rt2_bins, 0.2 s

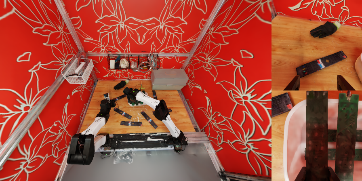R 380 77 83, 39 3 -92, 15 -99 4, 30. L 352 290 141, 91 0 -41, 5 -99 13, 54. Camera -106 68 851, 63 -3 -78, -3 -100 2

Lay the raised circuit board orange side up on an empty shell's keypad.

0 117 114 148 127 128 133 204 120 101 148 88 132 103 108
